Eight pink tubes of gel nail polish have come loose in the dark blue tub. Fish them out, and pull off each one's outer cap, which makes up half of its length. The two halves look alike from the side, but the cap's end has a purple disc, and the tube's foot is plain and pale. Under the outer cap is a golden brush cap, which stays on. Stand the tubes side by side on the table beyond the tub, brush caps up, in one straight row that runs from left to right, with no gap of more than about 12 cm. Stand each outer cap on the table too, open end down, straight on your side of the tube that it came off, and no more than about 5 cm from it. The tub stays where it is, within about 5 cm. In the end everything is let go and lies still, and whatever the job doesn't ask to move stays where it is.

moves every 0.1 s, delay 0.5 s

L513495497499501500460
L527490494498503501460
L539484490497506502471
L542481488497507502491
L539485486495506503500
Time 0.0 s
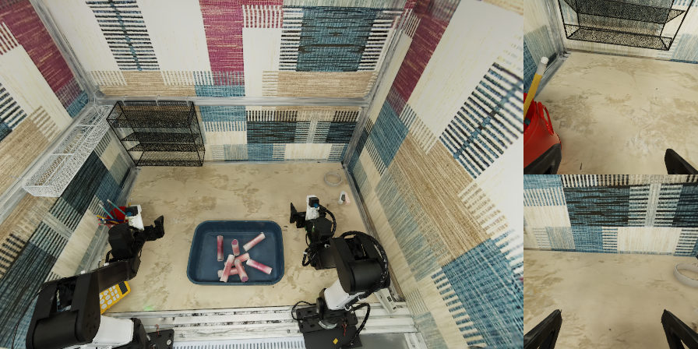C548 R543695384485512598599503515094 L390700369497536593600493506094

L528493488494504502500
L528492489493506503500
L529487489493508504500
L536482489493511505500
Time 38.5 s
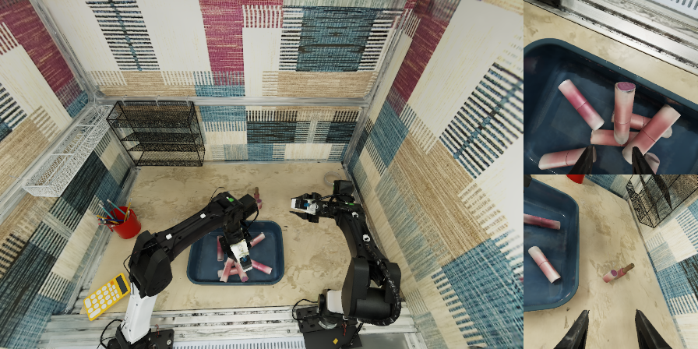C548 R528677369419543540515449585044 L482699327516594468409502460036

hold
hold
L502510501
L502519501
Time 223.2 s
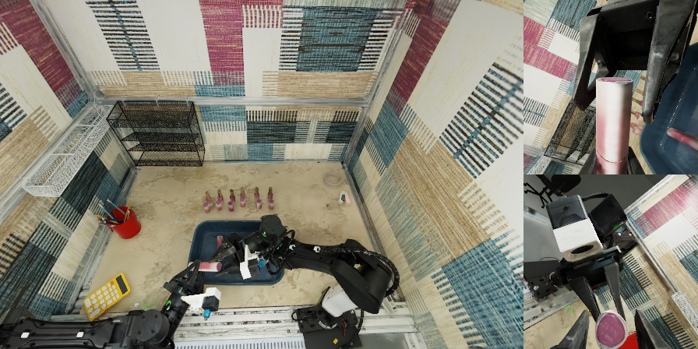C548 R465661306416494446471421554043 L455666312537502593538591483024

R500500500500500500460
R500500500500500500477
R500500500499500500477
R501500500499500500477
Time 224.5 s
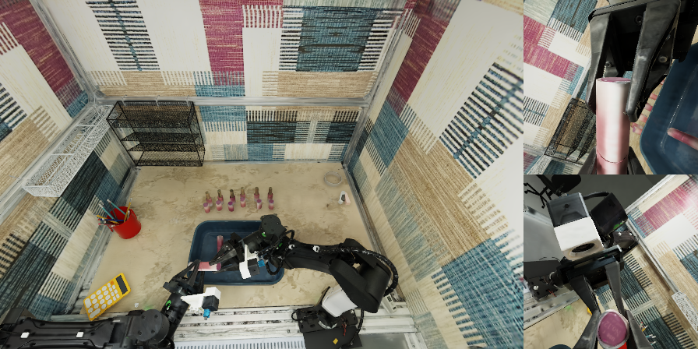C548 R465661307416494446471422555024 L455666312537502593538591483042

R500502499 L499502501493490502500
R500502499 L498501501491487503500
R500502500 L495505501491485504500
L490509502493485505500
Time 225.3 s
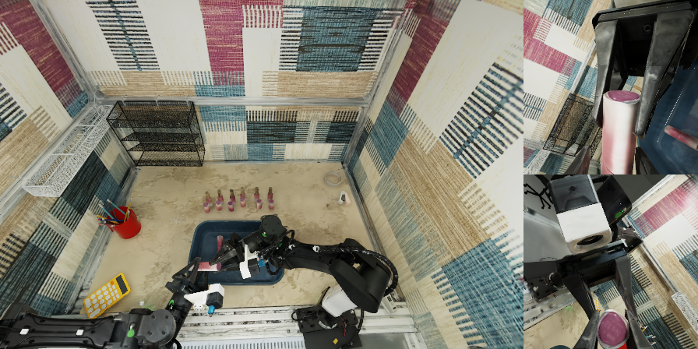C548 R465661306416493446471422555024 L458664312530510595539590479042

L485505501500488504500
L485503501501491504500
L486501501502494503500
L486500501503496503500
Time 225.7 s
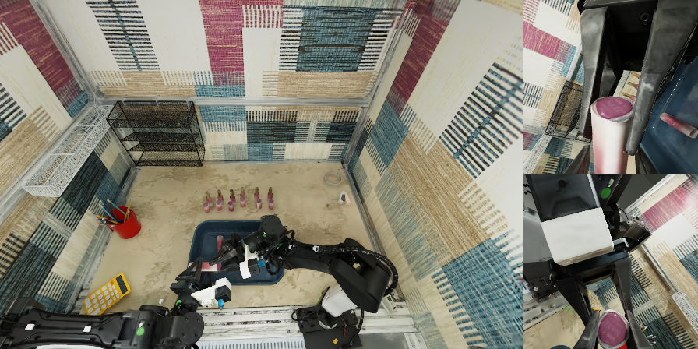C548 R465661306416493446471422555024 L458666312517517597539589478042

L490497501504497503500
L492496501504498503500
L495496501503498503500
L497498500502499502500
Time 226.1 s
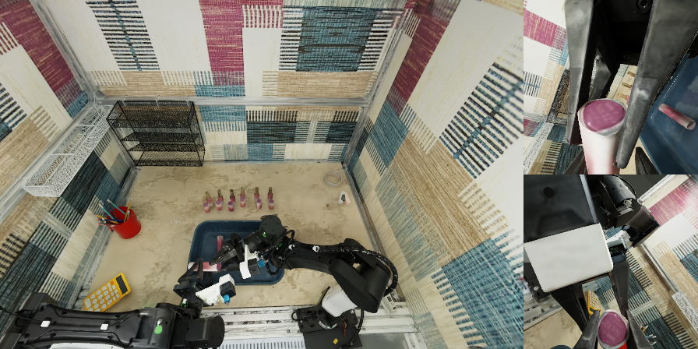C548 R465661306416493446471422555024 L457668312509520598540589478042

hold
hold
hold
hold
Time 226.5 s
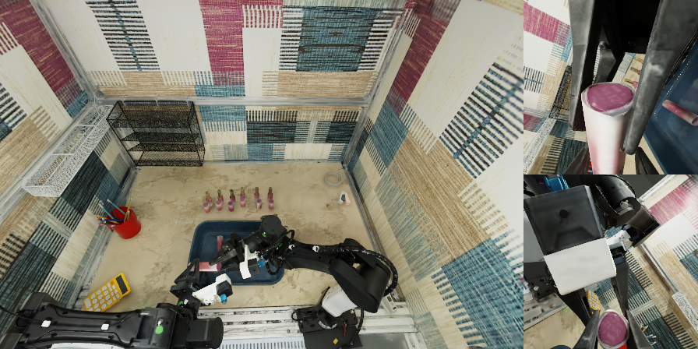C548 R465661306416493446470422555024 L454667312507518598539590481042

hold
L501501500500500501460
L501500500500500500460
L501500500500500500477
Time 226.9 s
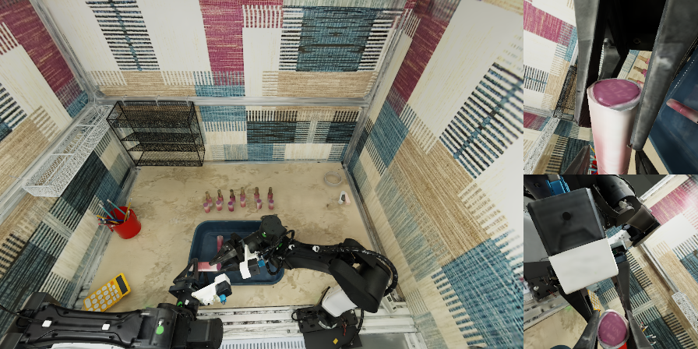C548 R465661306416493446471422555024 L454667312506517598538591482042

L501500500499500500477
L501500500499500500477
hold
hold
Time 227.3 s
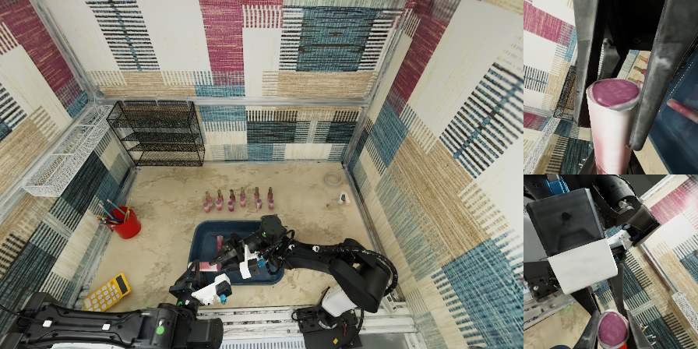C548 R465661306416493446471421555024 L454667312506516598538591483024

R505498499 L495503501499499500490
R511495498 L489506502498498500490
R517492497 L482509503498496501490
R521489495501500500490 L476510504498495501490
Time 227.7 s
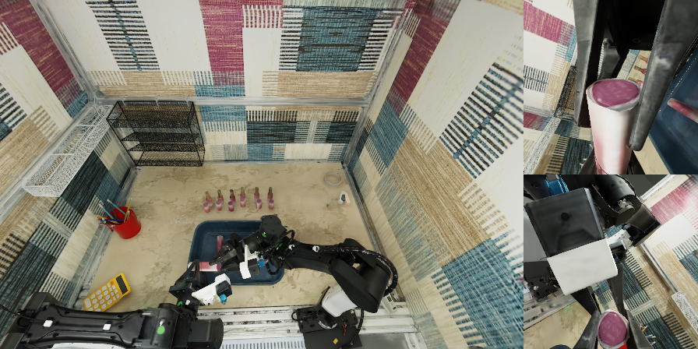C548 R465661306416493446471421555024 L454667312505516599538591483024

R523487495 L472510504499494503490
R521487496503498501490 L472508504500495505490
R515492497 L477508503500496504490
R512496499 L480508503500497503490
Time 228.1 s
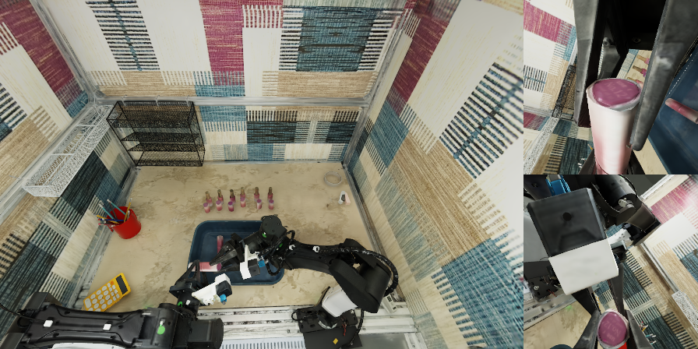C548 R466662306415494447471422556024 L454668312506518598540589481024

R512495501 L481508503500498502490
R513493500 L482508503
R513493500 L483508503
R514493499 L486508503
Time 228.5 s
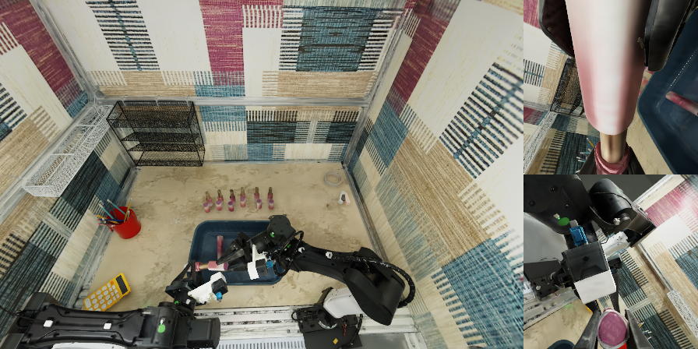C548 R471659306415494447471422555024 L450669313502520598540590481024

R512493498 L488508502
R510492496501497501490 L492507502
R507492495501497502490 L493506501
R506493495501498502490 L493506501
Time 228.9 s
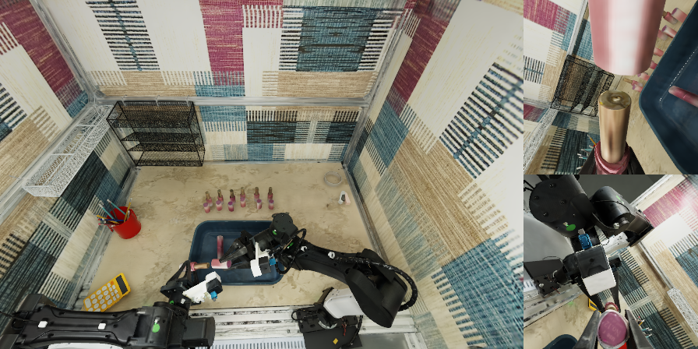C548 R473659308415495448471422555024 L446670313502520598540590481024

R506494496 L493506501
R505495497 L493506501
R504495497 L494505501
R503495498 L495503501
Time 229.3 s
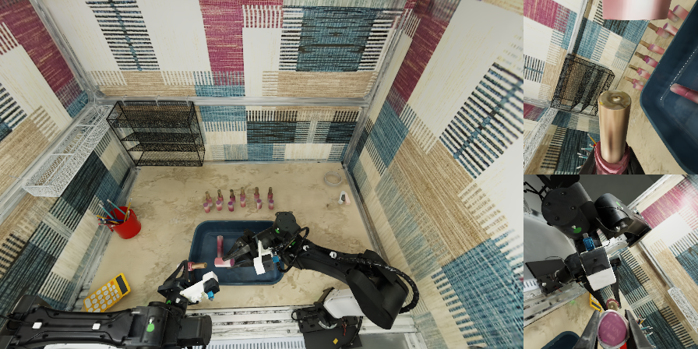C548 R475658308415495447470423556024 L445671313502519598539590482024

R502497499 L497501501
hold
hold
hold
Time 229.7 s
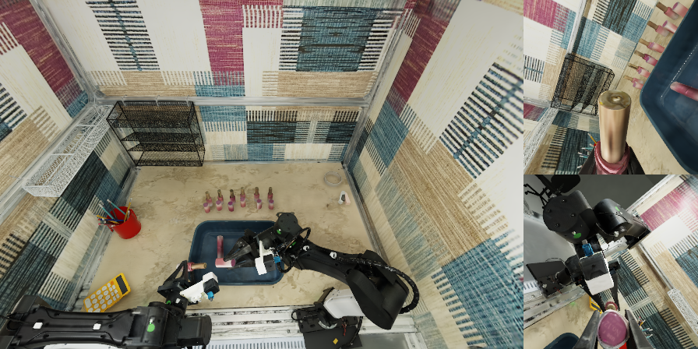C548 R475657308416494446470422555024 L443672314501519598538591482024

hold
R502504508496507498490 L497502509496498495490
R505507516491513496490 L493503517493496490490
R507510523487519494490 L490504526489495484490
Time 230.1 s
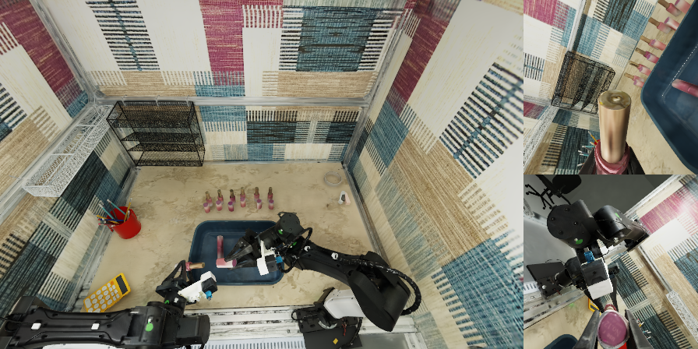C548 R476657307416494446471421554024 L442672314500519598538591482024

R506510527484522494490 L495503530486497481490
R505511530483523493490 L499505534484500480490
R504512531482523493490 L502506536484503479490
R504512532482524493490 L504506538485506477490
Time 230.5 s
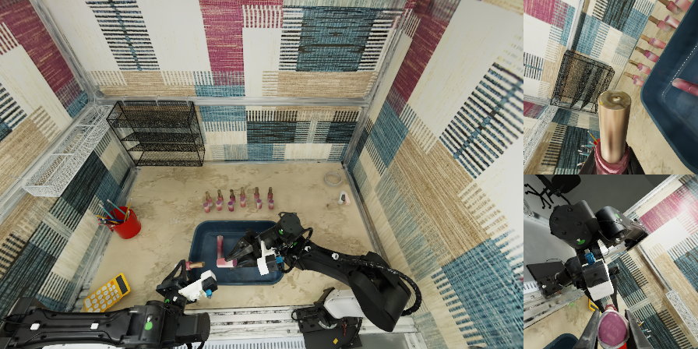C548 R477657308414494449472423557024 L440673316497522597542589481024

R505513531482524493490 L506503539486508475490
R503512525486518494490 L514497529491510479490
R503513525486517494490 L517494531493512479490
R503514526486518494490 L517492535494513478490
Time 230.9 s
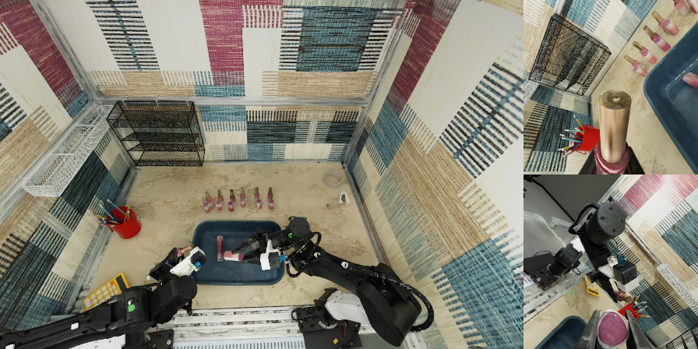C548 R481660315405493469482432571024 L431675327489538592560577476024

R504513522487516494490 L511490534495510480490
R505512521488516495490 L513489537497511479490
R505513522488517494490 L516488540499513478490
R506514522488517494490 L512488544500512478490
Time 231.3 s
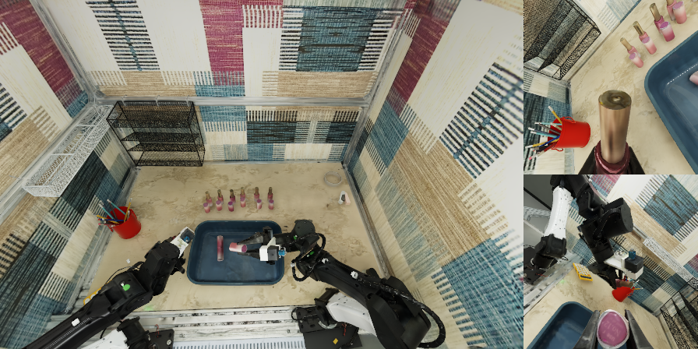C548 R482662322401494488493443582024 L427681337495554584572561465024

R506514522488517494490 L511488547502513479490
R506514522488516495490 L514487549504515479490
R507514523487516495490 L514487552506515479490
R505511518490513496490 L515483541508513483490
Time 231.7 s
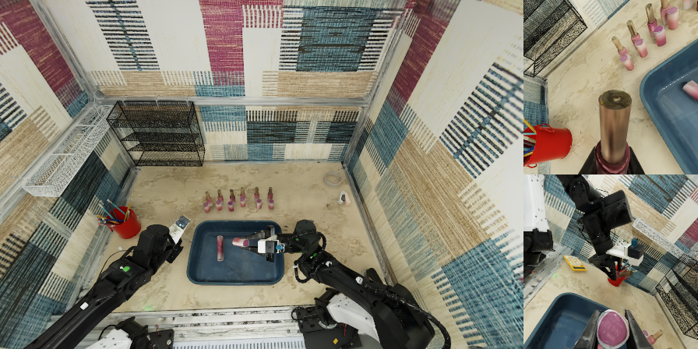C548 R484664327400498503504452588024 L424684347505564577580543459024

R506510517491513496490 L516483541510513484490
R506509517491513496490 L515483544512513484490
R506508519491515495490 L512487553512512482490
R505506515493512496490 L510486543511510486490
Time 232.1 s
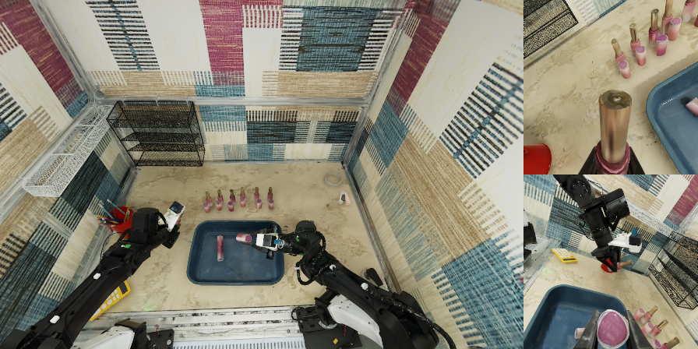C548 R486667332402503517515461591024 L421689359519567572585525454024

R505503516493512497490 L511485543513510485490
R505500517493513497490 L512483545516510484490
R505499519493514497490 L509487553517510483490
R503495516495511498490 L508488542514509486490
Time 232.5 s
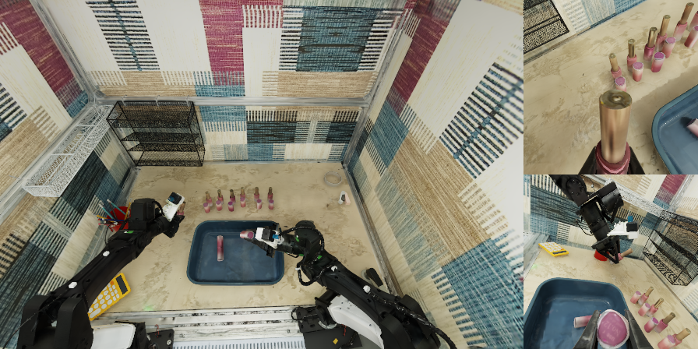C548 R488670337405509529525469592024 L422692370533563570585513449024

R503494516495511498490 L510488541516509486490
R503495517494513498490 L511488542519508486490
R503496518493514498490 L511493547520508485490
R504498519492515497490 L511504542518507486490
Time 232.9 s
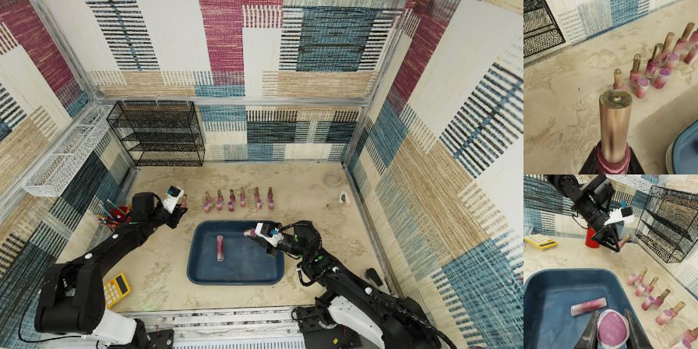C548 R491675341410517540535477591024 L422697381543555571583505445024

R506500522491516496490 L513507537518506488490
R505501521491515496490 L513503532518506490490
R506502522490517496490 L514505527517505492490
R507504523489519495490 L515508524516505493490
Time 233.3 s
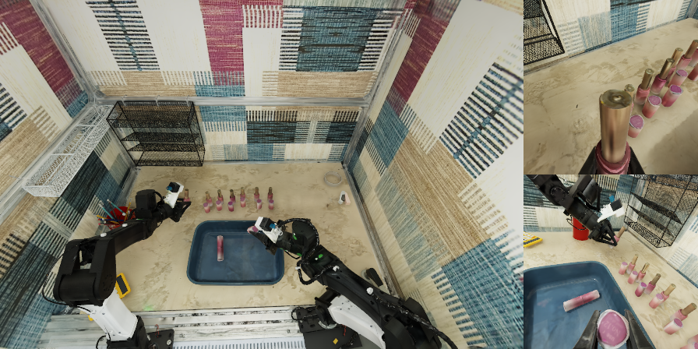C548 R492676345416523549545482587024 L424702391552544573582499442024

R505501519492515496490 L514502518514505495490
R506502521491517496490 L514505513512505496490
R508503523490518495490 L514505510511505497490
R508504526488521495490 L513506509511505498490
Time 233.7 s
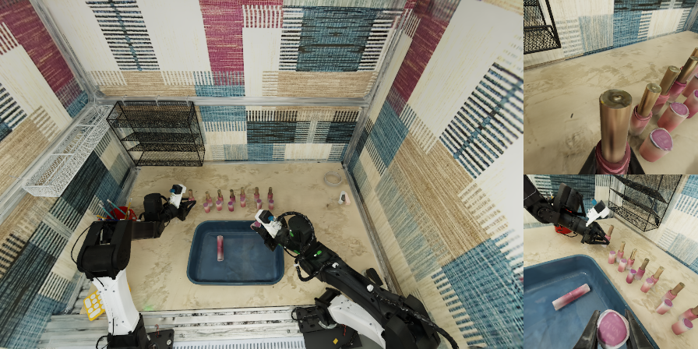C548 R495678350425532558558489581024 L425713400556535575581495441024

R510504527488522494490 L513508507508505498490
R511506526487523494490 L512508503505504498490
R511507525487522494490 L511508501502504498490
R508504518491517496490 L511508499500504498490
